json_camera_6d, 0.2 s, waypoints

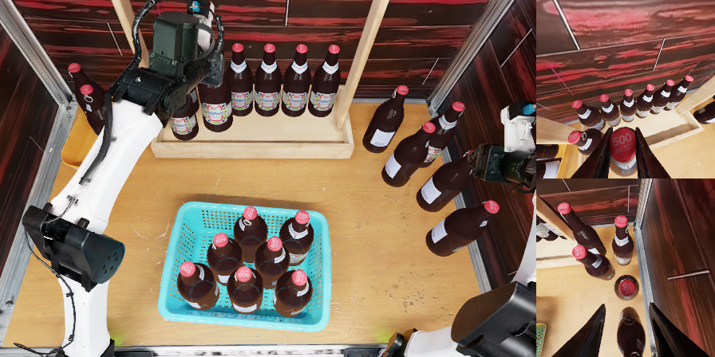R 450 -40 726, 2 -19 98, 100 8 -1, 57. L -118 -258 724, 20 -55 81, 97 23 -8, 29. Camera 867, 3 -48 -88
{"right": {"position": [0.450, -0.040, 0.726], "rotation": [0.078, -0.978, -0.191, 0.997, 0.081, -0.008], "gripper": 0.057}, "left": {"position": [-0.118, -0.258, 0.724], "rotation": [0.142, -0.801, -0.581, 0.970, 0.230, -0.081], "gripper": 0.029}}

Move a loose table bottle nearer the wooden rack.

{"right": {"position": [0.450, -0.040, 0.726], "rotation": [0.068, -0.980, -0.188, 0.998, 0.070, -0.004], "gripper": 0.056}, "left": {"position": [-0.116, -0.262, 0.721], "rotation": [0.136, -0.788, -0.600, 0.970, 0.228, -0.080], "gripper": 0.000}}
